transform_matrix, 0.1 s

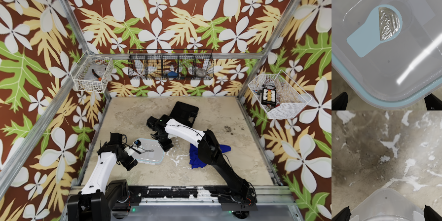R 269 92 50, -5 3 -100, -82 -57 2, 89. L 183 283 54, 22 -21 -95, -73 -68 -2, 92. Camera -104 63 864, 63 1 -78, 0 -100 -1
right matrix: 0.565 -0.824 -0.047 0.269 -0.823 -0.567 0.030 0.092 -0.051 0.021 -0.998 0.050; gripper: 0.089
left matrix: 0.648 -0.729 0.221 0.183 -0.697 -0.684 -0.214 0.283 0.307 -0.016 -0.952 0.054; gripper: 0.092

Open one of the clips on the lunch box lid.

right matrix: 0.720 -0.691 -0.065 0.283 -0.672 -0.718 0.182 0.095 -0.172 -0.087 -0.981 0.070; gripper: 0.090
left matrix: 0.762 -0.623 0.178 0.157 -0.582 -0.779 -0.234 0.289 0.284 0.074 -0.956 0.071
